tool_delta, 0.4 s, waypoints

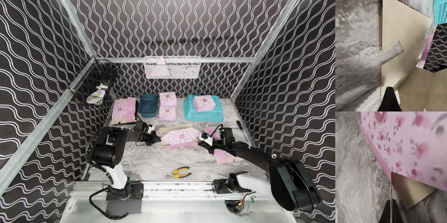R 216 731 309, -76 59 27, 34 1 94, 2. L -56 774 361, 79 59 14, 57 -80 16, 0. Camera 799, 0 78 63, 100 0 0

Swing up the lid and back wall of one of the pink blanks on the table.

R497488499502501500498 L513566477499501503500
